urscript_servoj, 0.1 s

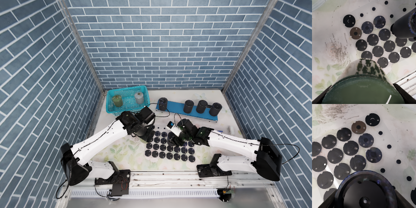R joints 48 65 36 -24 -2 -3, 192 -77 108, 36 47 -80, 79 -61 -1, 69. L joints -52 75 73 -70 -5 -16, 181 101 202, 25 -17 -95, -58 -82 0, 78. Camera -154 53 883, 63 -3 -78, -6 -100 -1
servoj([0.8430, 1.1299, 0.6318, -0.4186, -0.0325, -0.0520]) # right
rq_move(59) # right
servoj([-0.9025, 1.3095, 1.2702, -1.2210, -0.0821, -0.2740]) # left
rq_move(34) # left

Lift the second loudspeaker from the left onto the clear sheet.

servoj([0.8373, 1.1538, 0.5993, -0.3737, -0.0382, -0.0571]) # right
rq_move(93) # right
rq_move(67) # left
